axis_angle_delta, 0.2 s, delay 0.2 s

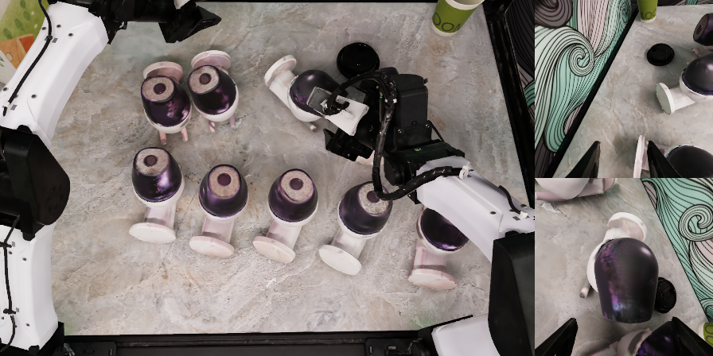R 412 -176 105, 70 35 -62, 71 -45 55, 88. L 551 55 198, 43 -69 -59, -90 -37 -22, 44. Camera -1 -21 828, 37 -3 -93, -1 -100 2

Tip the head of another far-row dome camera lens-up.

right gripper: 8.7
left position: -1.0 3.6 -7.4; rotation: -0.28 0.43 -0.86 17.5; gripper: 4.5
